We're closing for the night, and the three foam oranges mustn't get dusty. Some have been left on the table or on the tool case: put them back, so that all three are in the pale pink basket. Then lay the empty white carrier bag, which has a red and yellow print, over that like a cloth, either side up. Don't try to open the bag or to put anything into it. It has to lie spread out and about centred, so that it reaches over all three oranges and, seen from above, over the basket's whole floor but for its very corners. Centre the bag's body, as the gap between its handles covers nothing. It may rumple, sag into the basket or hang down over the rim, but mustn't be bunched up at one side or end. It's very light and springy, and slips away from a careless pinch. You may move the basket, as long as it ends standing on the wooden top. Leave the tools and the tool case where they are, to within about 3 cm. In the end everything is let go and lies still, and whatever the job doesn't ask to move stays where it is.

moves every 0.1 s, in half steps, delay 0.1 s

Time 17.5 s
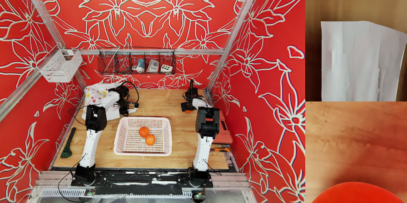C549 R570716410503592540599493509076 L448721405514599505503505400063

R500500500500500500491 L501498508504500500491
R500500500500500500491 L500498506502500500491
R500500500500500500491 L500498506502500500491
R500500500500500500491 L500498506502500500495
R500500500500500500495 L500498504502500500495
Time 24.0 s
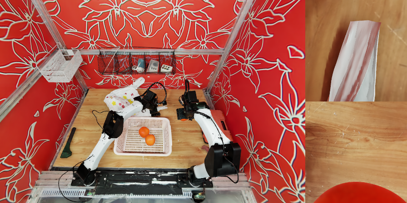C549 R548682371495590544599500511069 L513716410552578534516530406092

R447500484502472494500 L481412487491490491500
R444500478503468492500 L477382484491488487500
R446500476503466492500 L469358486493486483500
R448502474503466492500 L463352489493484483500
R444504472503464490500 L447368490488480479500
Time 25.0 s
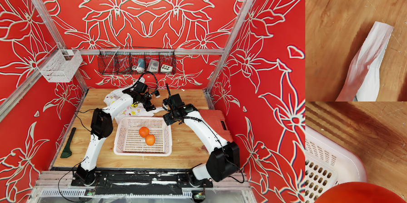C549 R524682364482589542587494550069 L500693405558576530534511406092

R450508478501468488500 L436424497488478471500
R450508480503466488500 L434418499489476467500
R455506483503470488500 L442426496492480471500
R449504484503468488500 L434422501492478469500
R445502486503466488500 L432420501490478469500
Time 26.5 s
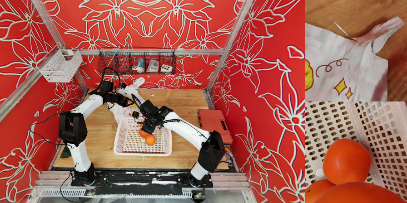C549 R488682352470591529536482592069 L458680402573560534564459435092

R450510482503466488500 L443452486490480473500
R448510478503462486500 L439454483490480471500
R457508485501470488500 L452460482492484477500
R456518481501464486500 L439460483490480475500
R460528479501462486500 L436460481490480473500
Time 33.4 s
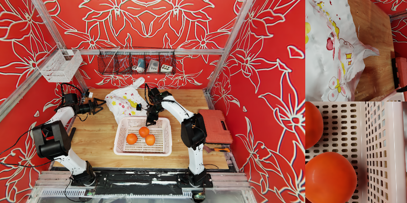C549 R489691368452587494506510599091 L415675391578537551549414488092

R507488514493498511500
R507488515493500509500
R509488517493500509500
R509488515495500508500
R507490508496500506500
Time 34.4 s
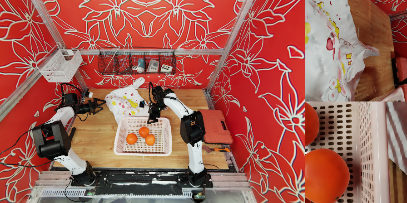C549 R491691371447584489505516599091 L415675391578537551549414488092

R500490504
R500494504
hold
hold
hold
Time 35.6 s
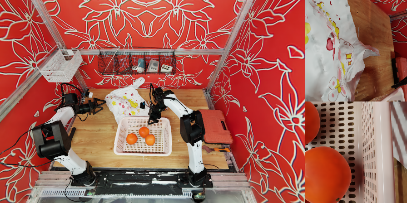C549 R492695371447584487505518598080 L415675391578537551549414488092

R498528506504500500491
R500534502502500500491
R500534500502500500491
R500532500502500500491
R500528502502500500491
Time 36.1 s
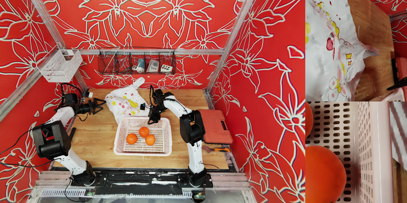C549 R491698371446583488505517598065 L415675391578537551549414488092

R500526502502500500491
R500526502502500500491
R502522500500500498495
R502516500
R502512500
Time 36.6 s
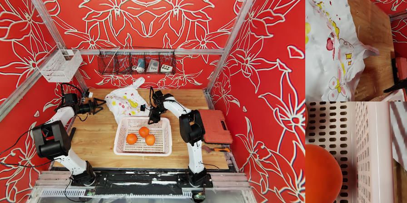C549 R491701371446583489505517598052 L415675391578537551549414488092

R502510498
R502510498
R502510498
R502506498
hold
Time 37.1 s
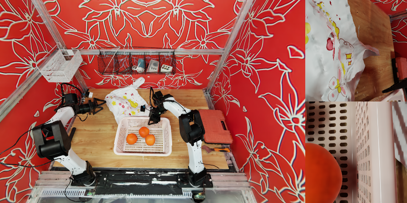C549 R491702371446583488505517598052 L415675391578537551549414488092

hold
hold
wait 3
R500500500500500500495
R500500500500500500495
R500500500500500500491
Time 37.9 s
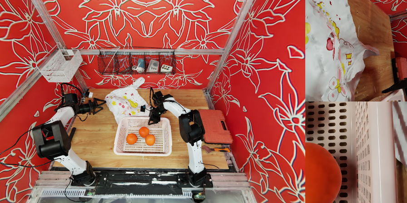C549 R491702371446583488505517598049 L415675391578537551549414488092

R500500500500500500491
R500500500500500500491
R500500500500500500491
R500498498500500500491
R500498498498500500491
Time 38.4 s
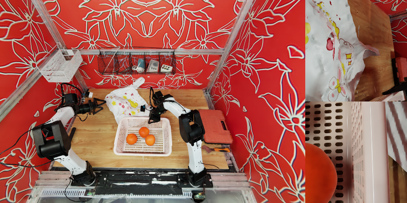C549 R491702372446584490505515599031 L415675391578537551549414488092

R500498496498500500491
R500498496498500500491
R500498496498500500491
R500498496498500500491
R500498496498500500492
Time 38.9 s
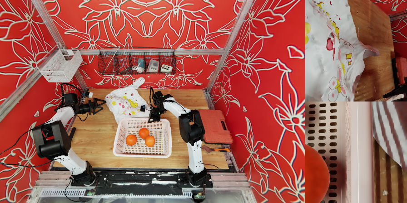C549 R491703372446584490505515599017 L415675391578537551549414488092

R500498498498500500493
R500498498500500500495
R500498502502500502495
R524498496504514502506
R549498488504530502500
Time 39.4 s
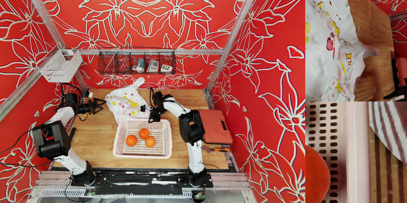C549 R492703371446583489507518598015 L415675391578537551549414488092

R571496479504542500500
R577496484506548498500
R572496493508552495500
R568496497512554495500
R566494501512556495500
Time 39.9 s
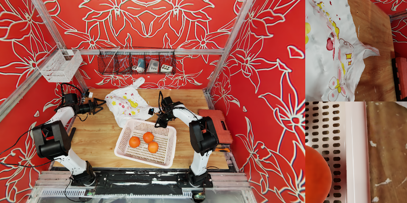C549 R504703361443582497529523593014 L415675391578537551549414488092

R566494503514560493500
R563494505514560493506
R560494503513562491500
R560494503513564491500
R561494505515566489500
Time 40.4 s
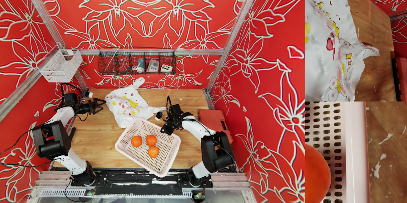C549 R513703352445583512554524581014 L415675391578537551549414488092

R559492506515568489500
R557492506515570489500
R550494502513570489500
R546494499513570489500
R539494511513556489500
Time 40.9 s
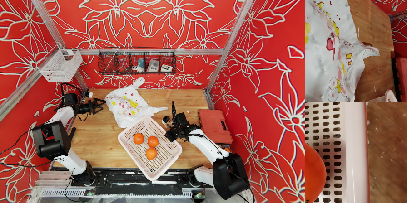C549 R520702344453584528577523560014 L415675391578537551549414488092

R537494513511556487500
R537496513511554489500
R537498509511554489500
R537498513511544489500
R535498515511540489500
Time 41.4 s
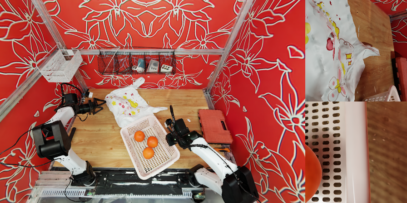C549 R521702339462584538589521541014 L415675391578537551549414488092

R533498514511538489500
R533498510511540487500
R533498508511540487500
R533498508509540487500
R535500511509536489500
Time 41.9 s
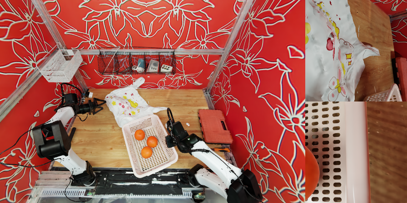C549 R521702337467585542593521532014 L415675391578537551549414488092

R537500515509532489500
R535502517509526489500
R534502520509522487500
R532502520509520487500
R531502518511518487500
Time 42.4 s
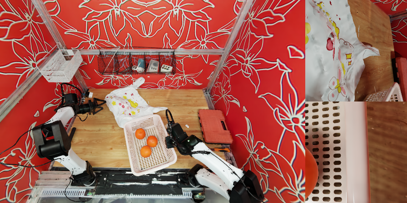C549 R522702337470585544595521525014 L415675391578537551549414488092

R529502518509516487500
R525500516509512487500
R523498516509510487500
R523498516509510489500
R521498516509510489500
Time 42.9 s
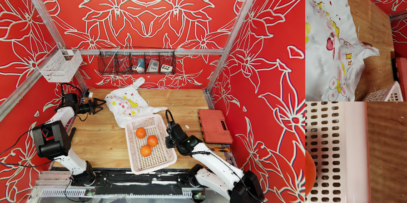C549 R523702337472585545596520522014 L415675391578537551549414488092

R521498514507508489500
R513498511506504494500
R506500506
R502500504
hold
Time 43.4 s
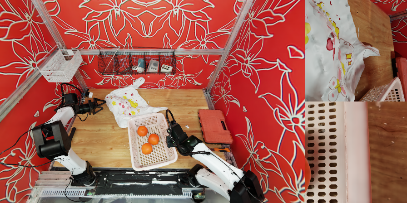C549 R525702339478584550597515517015 L415675391578537551549414488092

hold
hold
hold
R498500498500496500540
R498500498500496500540
R486496495497496508528
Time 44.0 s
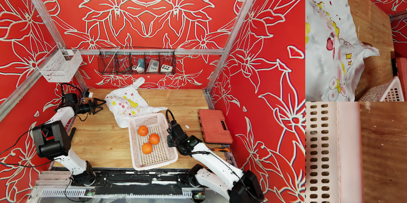C549 R529703340485584552598508516054 L415675391578537551549414488092

R471494490495494514505
R471494490495494516500
R471494490495494514500
R475494492495494514500
R477494494495496512500
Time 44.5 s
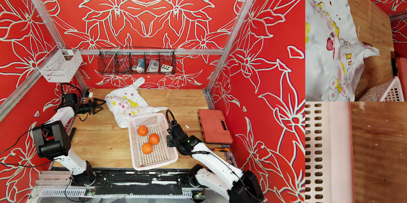C549 R528703340483584551598510517059 L415675391578537551549414488092

R492464497497496510500 L500506500498498498500
R504434500500498506500 L500514498496496496500
R514408501 L500520498494494494500
R516434499 L498514500496494494500
R511460517492498501500 L496510502496494494500
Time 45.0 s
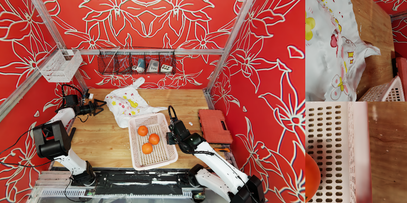C549 R526692340477582552597516518059 L416678390578537551548413490092

R503478538486500505500 L496508502495492492500
R496470558487500511500 L498512500495492492500
R481476572489498515500 L498514500493492490500
R474484574491496519500 L496510502495492492500
R466488581494498521500 L496508504497492492500
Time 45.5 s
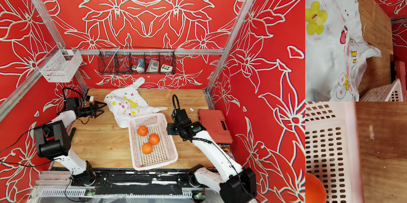C549 R527687350474585546597523512059 L415682390577536553545411495092

R472490560499498516500 L498504502498494494500
R473486564499498518500 L498506502498494494500
R473482572500500520500 L498506504497494492500
R469482593498502522500 L498512502495494492500
R475488570499502516500 L498506502496494494500
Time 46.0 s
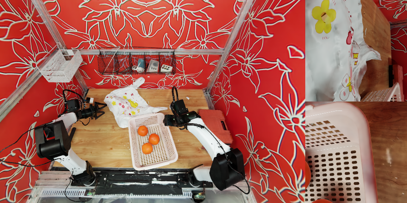C549 R522686363466584542594533510059 L415685390576534555542409499092

R475490566497502518500 L498508502496494494500
R475486572498504520500 L498512502495494492500
R473486590496504522500 L498518500493492490500
R479492568497504516500 L496512502495494492500
R477496564495502518500 L496512504495494492500
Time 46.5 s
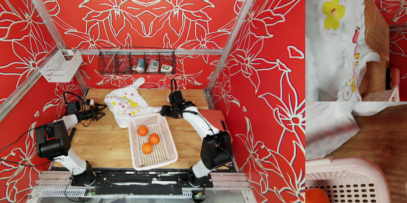C549 R517685378458582540590543505059 L415687389576533556539408503092

R475498568494502521500 L496512506495494492500
R471498588494504523500 L498520504493494492500
R481504564493504517500 L498518504493494492500
R478510560493504517500 L498522504491494493500
R473512564494504521500 L498526504491494493500
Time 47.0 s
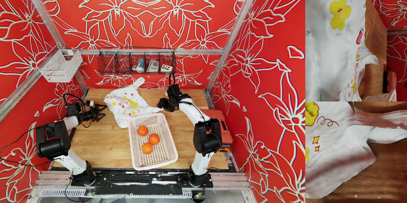C549 R512685390451578538585553501059 L415689389575532558536407505092

R468516583492504523500 L498530504489492491500
R479518562493504519500 L498526504491494493500
R478524558491504519500 L498528506491492493500
R474526560492504523500 L499528508493492492500
R466530579492506527500 L500534506491492493500
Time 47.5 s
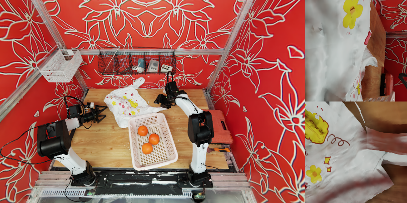C549 R506688402443575535578562495059 L415692389574531559532406509092

R476530560494504521500 L500528506491494493500
R476538554492504521500 L503526508494494494500
R472536558494504523500 L503526508493494492500
R465540573496506524500 L504534506491492493500
R476538554495504518500 L502528506493494492500
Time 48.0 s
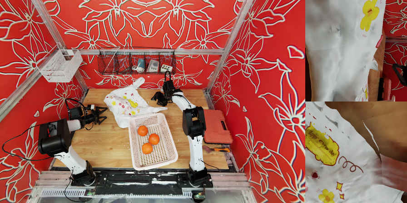C549 R500695414436569533570571489059 L414697389573530561528405513092

R476542552493504519500 L503526508494494494500
R472540556494504523500 L503526510494494494500
R467542567496504524500 L505530508493494492500
R474542550496502520500 L506528506493494492500
R479542540493502517500 L506524506494496494500
